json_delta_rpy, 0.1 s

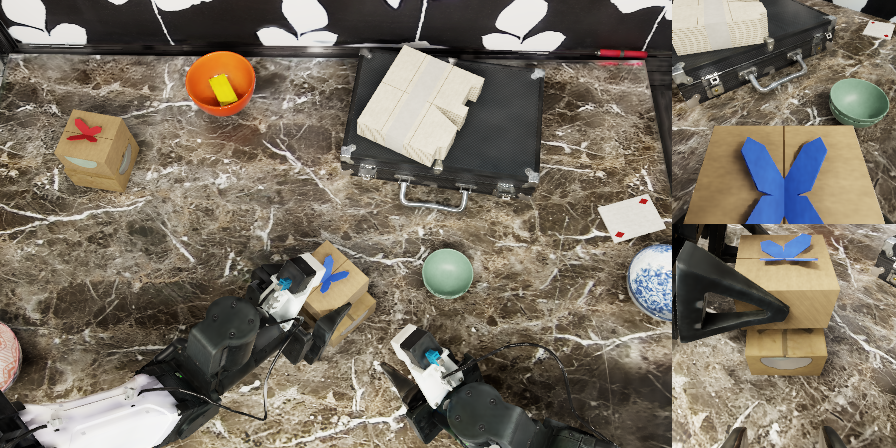R 178 -67 110, 65 60 -48, 68 -73 0, 36. L 273 35 104, 65 -65 -38, -71 -71 0, 78. Camera -1 -3 939, 40 2 -92, 1 -100 -2

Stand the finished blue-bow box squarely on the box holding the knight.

{"left": {"position": {"x": -1.6, "y": -1.2, "z": -2.3}, "grip": 0.81}}
